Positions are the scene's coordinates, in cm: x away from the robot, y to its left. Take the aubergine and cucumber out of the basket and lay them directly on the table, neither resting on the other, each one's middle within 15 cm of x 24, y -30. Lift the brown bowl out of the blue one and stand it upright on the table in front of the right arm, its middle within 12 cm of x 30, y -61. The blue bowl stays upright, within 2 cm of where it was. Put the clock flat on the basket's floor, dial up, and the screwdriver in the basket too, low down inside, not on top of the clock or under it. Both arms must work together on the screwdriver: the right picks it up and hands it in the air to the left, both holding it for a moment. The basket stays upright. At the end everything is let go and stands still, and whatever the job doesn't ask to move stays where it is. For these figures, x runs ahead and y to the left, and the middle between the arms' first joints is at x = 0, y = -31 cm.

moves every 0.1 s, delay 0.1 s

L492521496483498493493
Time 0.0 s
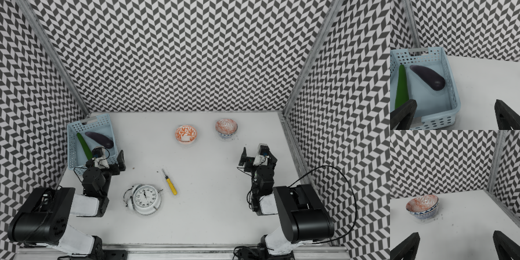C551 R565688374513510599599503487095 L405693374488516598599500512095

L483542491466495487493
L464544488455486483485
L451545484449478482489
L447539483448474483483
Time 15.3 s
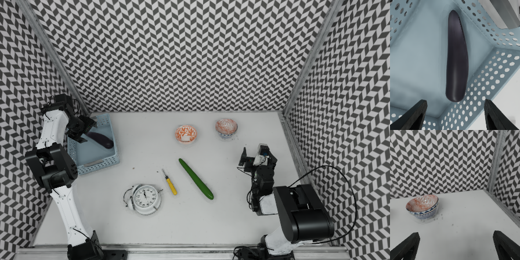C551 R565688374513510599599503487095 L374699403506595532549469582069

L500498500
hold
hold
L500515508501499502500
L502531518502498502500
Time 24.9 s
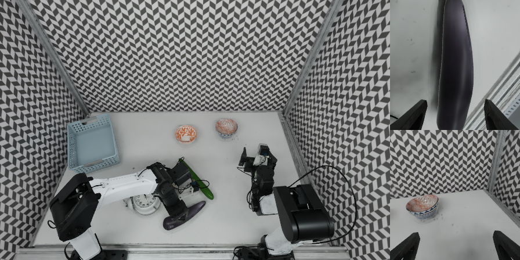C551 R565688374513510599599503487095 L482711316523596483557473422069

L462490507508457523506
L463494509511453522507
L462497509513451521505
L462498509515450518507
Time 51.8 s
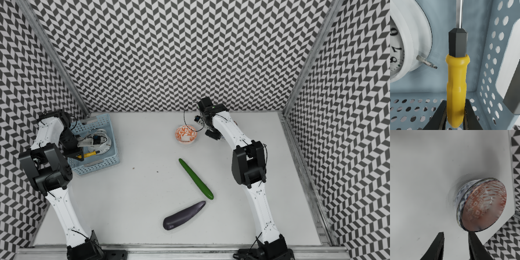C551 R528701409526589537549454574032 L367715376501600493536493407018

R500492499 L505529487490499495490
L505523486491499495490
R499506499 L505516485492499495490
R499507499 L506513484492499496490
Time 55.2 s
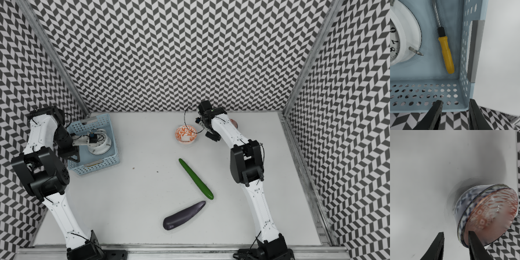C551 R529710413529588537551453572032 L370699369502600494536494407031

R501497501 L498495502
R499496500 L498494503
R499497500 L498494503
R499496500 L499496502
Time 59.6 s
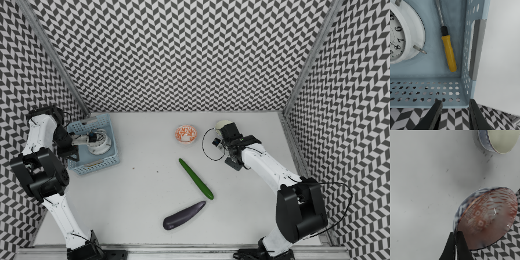C551 R546694364522589540556455569004 L369697369501600497537497407031

R516526440495498503497
R510533463496499502497
R507541479496499500497
R504541490495500499497
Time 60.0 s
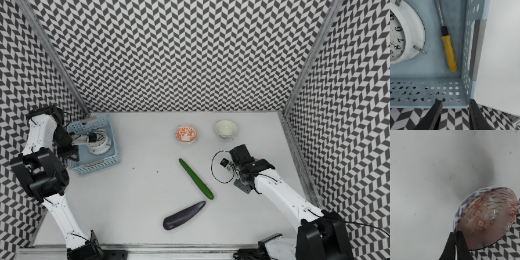C551 R552701346520591537556458571004 L369697369501600497537497407031

R503536494496500499497
R502527495496500499497
R503522493495500499497
R503516490494500499497
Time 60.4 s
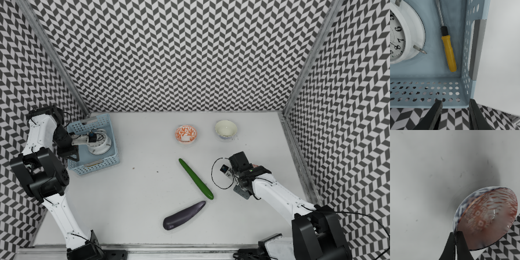C551 R553709344521591535556459572004 L369697369501600497537497407031

R502512488494499500497
R503511488494499500521
R503511488494499500521
R503511488494500499516
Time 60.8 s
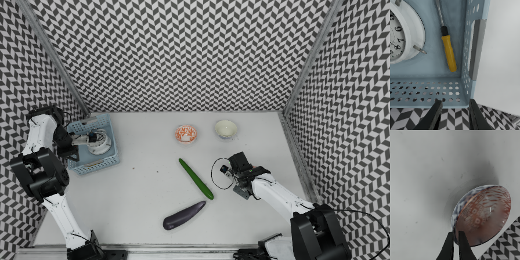C551 R552709345521591536556459572023 L369697369501600497537497407031

R503512487493500499500
R503512487493499499500
R503512487493499499500
R502510488493499499500
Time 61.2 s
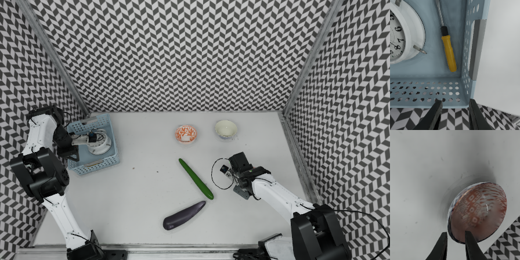C551 R553710344521591535556459572024 L369697369501600497537497407031

R501507492495500500500
R500505495497500500500
R500502498
hold
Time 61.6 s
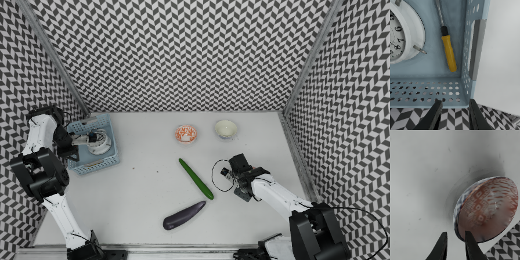C551 R553712342522592531556462574024 L369697369501600497537497407031

hold
hold
R502482489497502498500
R503465477495504496500
R500452471498502498500
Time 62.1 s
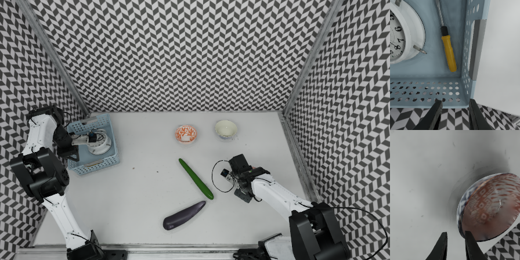C551 R554710339524594526556465575024 L369697369501600497537497407031

R498446470503501500500
R500460469504500501500
R502473470502500500500
R503485481
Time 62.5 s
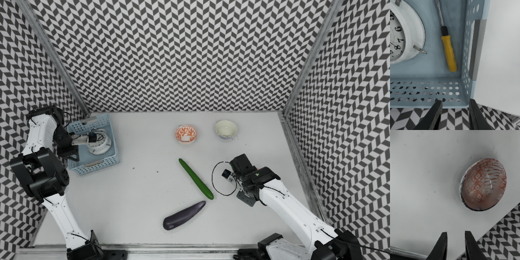C551 R553698331520593530555464575024 L369697369501600497537497407031

R502491490
R502494498
R500494501
R499493503503501500500
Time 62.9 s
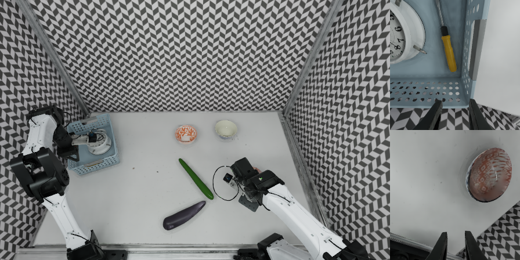C551 R554696327521594528555465576024 L369697369501600497537497407031

R499493503503501500500
R499493504503501500500
R499494504503501500500
R500496503
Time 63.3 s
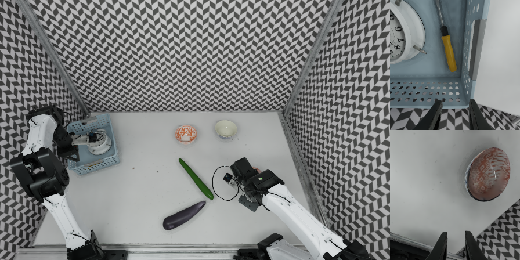C551 R553696327522593529556464575024 L369697369501600497537497407031

R500498501
hold
hold
hold
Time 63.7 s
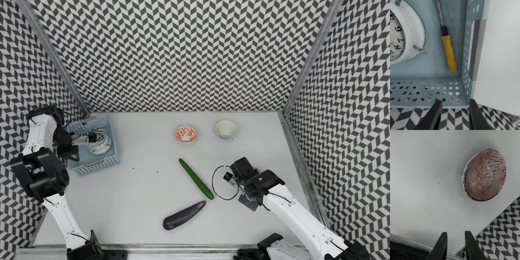C551 R553695328522593530556463574024 L369697369501600497537497407031

hold
hold
hold
hold
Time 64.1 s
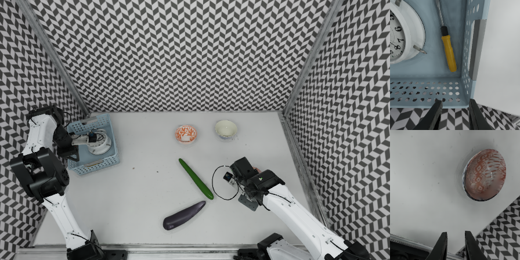C551 R553695328522593530556463574024 L369697369501600497537497407031

hold
hold
hold
hold
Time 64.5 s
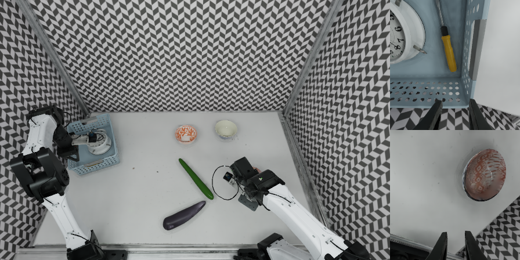C551 R553695328522593530556463574024 L369697369501600497537497407031

hold
hold
hold
hold
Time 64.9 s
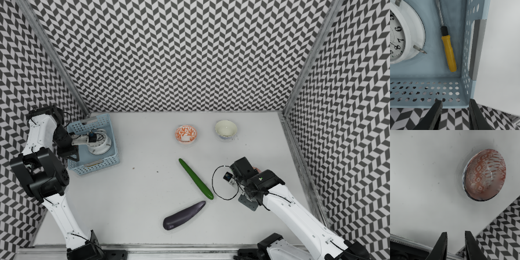C551 R553695328522593530556463574024 L369697369501600497537497407031

done
